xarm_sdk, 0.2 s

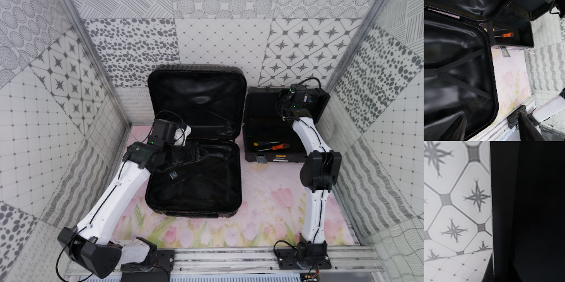R 681 -301 303, 97 -4 -23, -23 1 -97, 4. L 294 99 313, 38 -66 -65, -18 -74 64, 55. Camera -104 58 895, 62 -1 -78, -1 -100 0
right.set_servo_cartesian([681.0, -301.5, 302.7, -103.1, 0.0, -92.4])
right.set_gripper_position(37)
left.set_servo_cartesian([293.7, 99.0, 312.8, 135.3, -23.7, 7.8])
left.set_gripper_position(505)

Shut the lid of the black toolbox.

right.set_servo_cartesian([659.2, -300.6, 302.7, -98.1, 0.2, -92.4])
right.set_gripper_position(12)
left.set_servo_cartesian([294.0, 99.2, 312.7, 135.4, -23.7, 7.8])
left.set_gripper_position(511)
